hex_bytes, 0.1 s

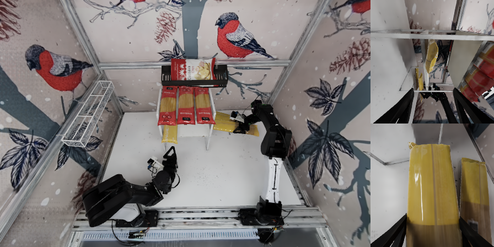R 326 812 634, -56 81 17, 26 -2 97, 79. L -73 714 394, 15 -1 99, -2 -100 0, 71. Camera 900, -1 77 64, 100 1 0

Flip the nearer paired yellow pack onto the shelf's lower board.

7F97737A28287E37E89587A88237CC7FE7708023C2
